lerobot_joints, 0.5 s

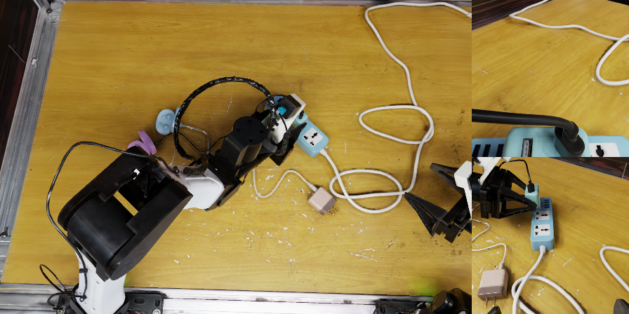R joints -30 46 23 -27 -65 -47, 228 -257 159, 67 66 -34, 70 -71 -1, 73. L joints -42 117 49 50 3 2, 381 -45 77, 67 -67 -32, -71 -70 -1, 40. Camera 49 59 793, 33 2 -95, 3 -100 -1
{"right_j1.pos": -30.2, "right_j2.pos": 46.0, "right_j3.pos": 22.7, "right_j4.pos": -27.0, "right_j5.pos": -64.7, "right_j6.pos": -47.4, "right_grip.pos": 77, "left_j1.pos": -41.6, "left_j2.pos": 116.9, "left_j3.pos": 49.4, "left_j4.pos": 49.9, "left_j5.pos": 3.4, "left_j6.pos": 2.0, "left_grip.pos": 43}

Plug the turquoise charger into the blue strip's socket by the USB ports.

{"right_j1.pos": -30.2, "right_j2.pos": 46.0, "right_j3.pos": 22.7, "right_j4.pos": -27.0, "right_j5.pos": -64.7, "right_j6.pos": -47.4, "right_grip.pos": 76, "left_j1.pos": -41.7, "left_j2.pos": 117.7, "left_j3.pos": 50.5, "left_j4.pos": 48.8, "left_j5.pos": 3.0, "left_j6.pos": 1.3, "left_grip.pos": 31}
